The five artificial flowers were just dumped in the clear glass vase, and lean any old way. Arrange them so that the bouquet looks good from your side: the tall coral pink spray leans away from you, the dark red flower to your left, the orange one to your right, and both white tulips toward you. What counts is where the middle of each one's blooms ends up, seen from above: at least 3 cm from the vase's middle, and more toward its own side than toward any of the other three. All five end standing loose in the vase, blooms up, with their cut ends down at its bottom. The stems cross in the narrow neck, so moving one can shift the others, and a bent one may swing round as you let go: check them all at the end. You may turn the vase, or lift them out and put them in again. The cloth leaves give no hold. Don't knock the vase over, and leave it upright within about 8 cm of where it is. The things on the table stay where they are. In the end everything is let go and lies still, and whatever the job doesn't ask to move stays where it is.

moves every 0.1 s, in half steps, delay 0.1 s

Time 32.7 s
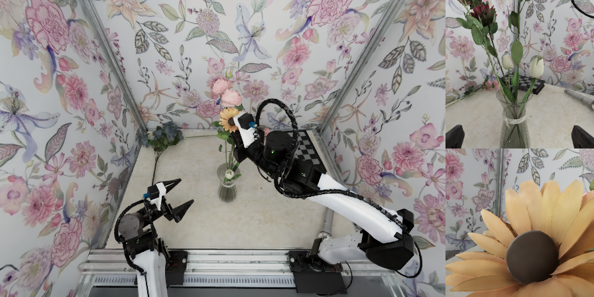C551 R504603355436503577576489564004 L465646323582490556557499418095

R560492488502456540500
R559502486506458538500
R557510485509460538500
R549522488510470531500
R542530490512478525500
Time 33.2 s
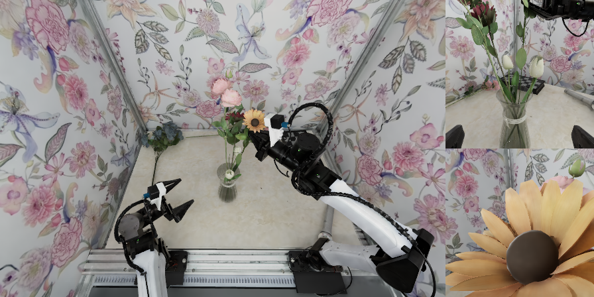C551 R517609359426493567567505574004 L465646323582490556557499418095

R531520487512484519500
R515528484512490514500
R499534480512494511500
R489550479512496508500
R484556479512496505500
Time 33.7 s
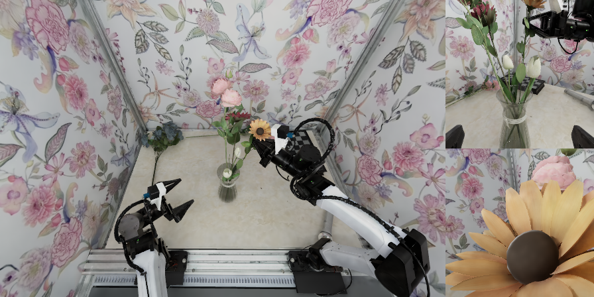C551 R521620360423488563562510578004 L465646323582490556557499418095

R480560484510498504500
R481564488507500504500
R490540491507502504500
R494534492509502502500
R495526493509502502500
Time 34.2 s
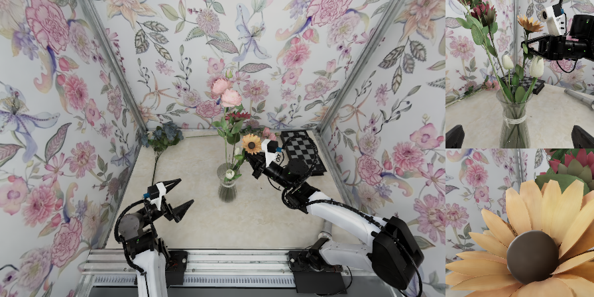C551 R515634358421488561560510579004 L465646323582490556557499418095

R494536492507502501500
R495534493
R498528493
R500520492
R500520492504500501500
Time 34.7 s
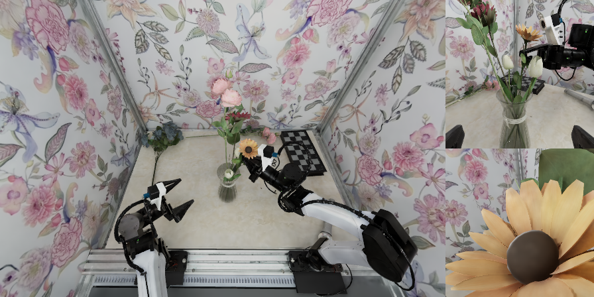C551 R513640357422487561560510579004 L465646323582490556557499418095

R498520490
R498520490
R497524489
R497526489
R497528489
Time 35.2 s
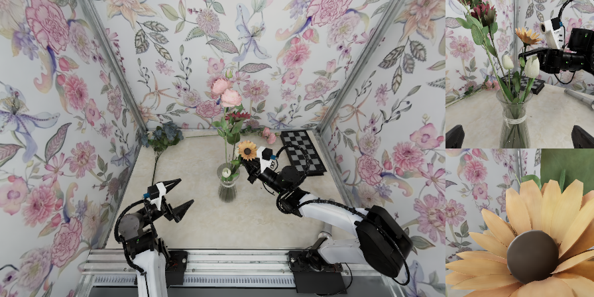C551 R512642358423485561561508579004 L465646323582490556557499418095

R500526489
R500524489
R500524489496496496500
R501524490496496496500
R501524490496496496500
